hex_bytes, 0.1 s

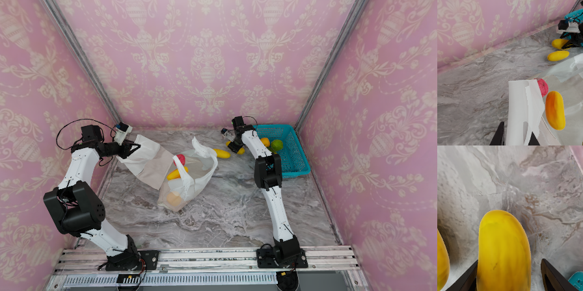R 103 842 685, -9 92 38, 62 -25 75, 66. L -386 660 541, 56 55 62, 79 -12 -60, 17. Camera 880, 0 77 63, 100 0 0

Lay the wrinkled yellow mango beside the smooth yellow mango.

7FB7F88098067F88004B8800800800800800800DDF
